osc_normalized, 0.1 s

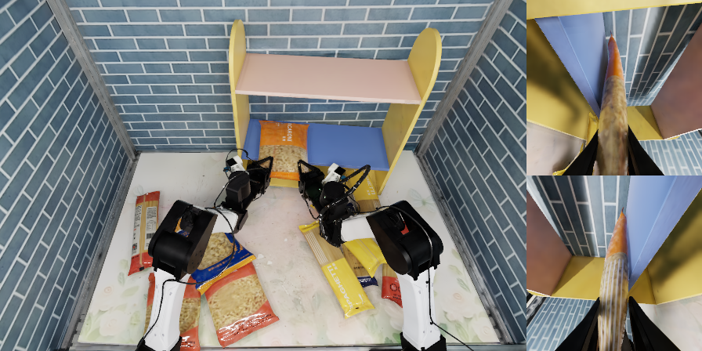R 524 -65 160, 93 38 5, 7 -4 -100, 32. L 542 34 163, 86 -51 0, -3 -5 100, 26. Camera -114 59 882, 64 0 -77, -1 -100 -1

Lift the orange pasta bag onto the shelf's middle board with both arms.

[0.000, 0.000, 0.000, 0.005, 0.003, 0.000, 1.00, -0.002, 0.001, 0.001, 0.000, 0.000, 0.000, 1.00]
